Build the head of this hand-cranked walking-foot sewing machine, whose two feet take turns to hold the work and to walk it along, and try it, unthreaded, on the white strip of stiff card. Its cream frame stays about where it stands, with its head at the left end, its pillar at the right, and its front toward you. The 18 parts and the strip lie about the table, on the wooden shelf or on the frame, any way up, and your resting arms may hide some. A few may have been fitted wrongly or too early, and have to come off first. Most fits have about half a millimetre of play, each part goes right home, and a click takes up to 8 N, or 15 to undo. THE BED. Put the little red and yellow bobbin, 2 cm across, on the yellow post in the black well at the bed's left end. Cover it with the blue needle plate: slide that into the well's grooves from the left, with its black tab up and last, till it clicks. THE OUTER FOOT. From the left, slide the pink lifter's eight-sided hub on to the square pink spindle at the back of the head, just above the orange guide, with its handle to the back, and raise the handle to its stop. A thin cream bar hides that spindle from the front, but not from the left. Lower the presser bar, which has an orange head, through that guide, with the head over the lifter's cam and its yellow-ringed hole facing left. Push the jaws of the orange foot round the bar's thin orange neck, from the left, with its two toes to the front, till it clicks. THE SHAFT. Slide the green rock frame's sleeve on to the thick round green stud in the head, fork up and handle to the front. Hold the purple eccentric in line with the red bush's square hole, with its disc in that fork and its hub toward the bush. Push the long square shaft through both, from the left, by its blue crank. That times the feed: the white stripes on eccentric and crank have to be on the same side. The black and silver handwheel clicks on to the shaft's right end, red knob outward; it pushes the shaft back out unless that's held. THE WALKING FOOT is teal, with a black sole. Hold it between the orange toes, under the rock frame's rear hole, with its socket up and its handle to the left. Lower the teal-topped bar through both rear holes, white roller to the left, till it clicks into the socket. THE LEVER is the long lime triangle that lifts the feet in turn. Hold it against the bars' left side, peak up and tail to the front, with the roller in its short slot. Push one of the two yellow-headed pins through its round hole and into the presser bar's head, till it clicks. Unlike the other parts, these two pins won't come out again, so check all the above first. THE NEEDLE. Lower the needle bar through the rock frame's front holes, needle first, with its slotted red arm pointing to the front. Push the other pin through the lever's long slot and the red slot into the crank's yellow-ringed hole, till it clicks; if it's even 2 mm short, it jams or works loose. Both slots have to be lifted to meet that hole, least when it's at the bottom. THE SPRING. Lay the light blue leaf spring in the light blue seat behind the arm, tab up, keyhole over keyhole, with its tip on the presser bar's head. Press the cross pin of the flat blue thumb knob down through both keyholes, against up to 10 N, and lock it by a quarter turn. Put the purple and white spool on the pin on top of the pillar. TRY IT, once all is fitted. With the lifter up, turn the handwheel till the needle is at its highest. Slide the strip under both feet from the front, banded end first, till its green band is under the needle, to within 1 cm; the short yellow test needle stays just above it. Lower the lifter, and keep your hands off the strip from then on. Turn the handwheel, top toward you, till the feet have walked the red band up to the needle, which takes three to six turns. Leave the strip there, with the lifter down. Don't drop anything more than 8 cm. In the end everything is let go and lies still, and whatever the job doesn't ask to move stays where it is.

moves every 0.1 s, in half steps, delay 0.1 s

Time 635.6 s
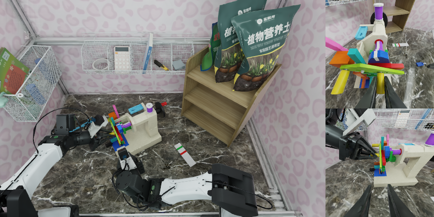C550 R461678336454523586588497548034 L448672358574550546553499415013

L512502512
L512500512
L510502512
L510502512
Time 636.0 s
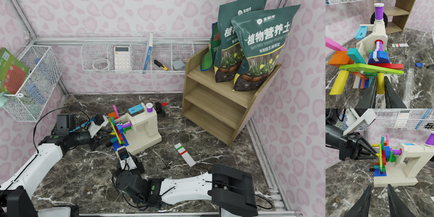C550 R461678336454523586588497548034 L448672358574550545553498415013

L510502512
L510502512
L508502511
L504502509
